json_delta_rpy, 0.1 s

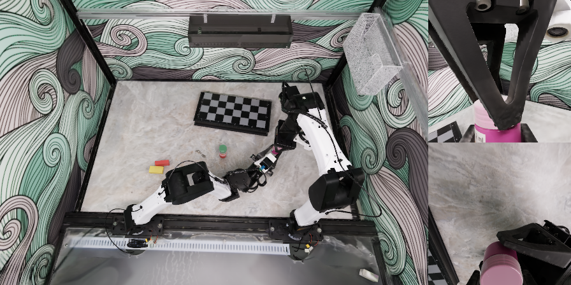R 262 -224 208, -5 13 -99, -98 18 7, 33. L 261 -218 174, 69 -68 26, -63 -74 -23, 33. Camera -140 -16 995, 46 3 -89, 3 -100 -2

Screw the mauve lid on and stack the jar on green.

{"right": {"position": {"x": -0.1, "y": 0.7, "z": 0.1}, "rotation": {"roll": -0.1, "pitch": 0.0, "yaw": 0.1}, "grip": 0.00}, "left": {"rotation": {"roll": 0.0, "pitch": 0.0, "yaw": 0.1}, "grip": 0.30}}
